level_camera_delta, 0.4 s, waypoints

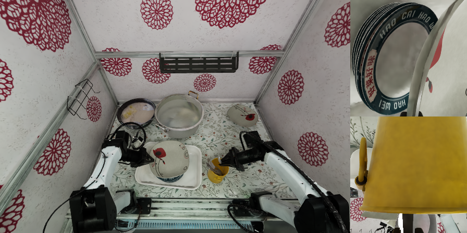R 219 712 290, -76 65 3, -3 1 -100, 10. L -141 717 310, 71 70 9, 69 -71 11, 5. Camera 857, -2 76 64, 100 2 0

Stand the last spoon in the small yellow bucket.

R500505496495500500490 L500500500500500500495
